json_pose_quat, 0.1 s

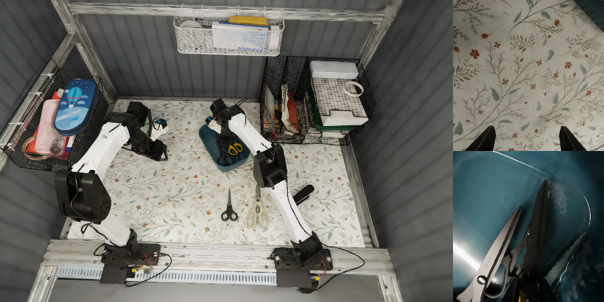R 476 -25 36, 20 3 -98, 77 -63 14, 19. L 328 231 151, 13 -25 -96, -41 -89 18, 60. Camera -154 -40 963, 53 2 -85, 3 -100 0
{"right": {"position": [0.476, -0.025, 0.036], "rotation": [0.031, 0.897, 0.430, 0.098], "gripper": 0.019}, "left": {"position": [0.328, 0.231, 0.151], "rotation": [0.110, 0.969, -0.203, 0.089], "gripper": 0.060}}

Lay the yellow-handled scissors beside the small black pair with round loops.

{"right": {"position": [0.477, -0.019, 0.079], "rotation": [0.028, 0.894, 0.425, 0.135], "gripper": 0.012}, "left": {"gripper": 0.061}}
